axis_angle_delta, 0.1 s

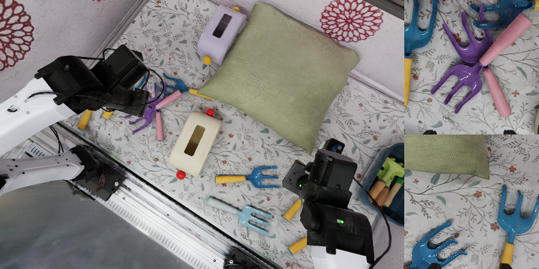R 315 -230 174, 44 -6 -90, 4 -100 9, 44. L 241 261 178, 25 8 -96, 25 -97 -2, 50. Camera 159 -10 756, 17 11 -98, 53 -85 0

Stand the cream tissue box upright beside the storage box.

right position: -4.5 6.1 1.3; rotation: 0.09 -0.63 -0.77 1.4; gripper: 5.0
left position: 0.3 5.2 0.3; rotation: -0.31 0.18 -0.93 5.2; gripper: 5.0
